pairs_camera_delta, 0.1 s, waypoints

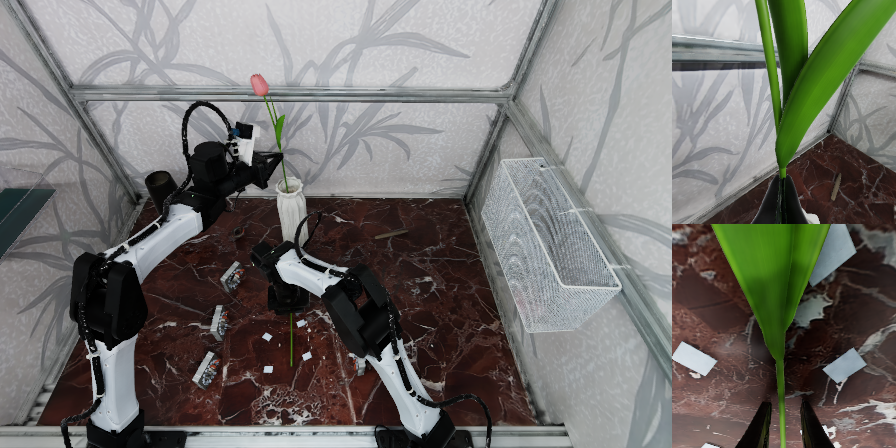R -118 235 917, -1 66 75, 100 -7 7, 24. L -143 -167 853, 70 -49 52, 71 41 -57, 2. Camera 867, 1 -64 -76

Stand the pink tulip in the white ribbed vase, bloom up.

R: position x=-2 y=+1 z=-1 rotation rx=+1.1 ry=+0.1 rz=+0.3 grip=+1 | L: position x=+4 y=+13 z=+4 rotation rx=+4.3 ry=+1.3 rz=-0.7 grip=-2
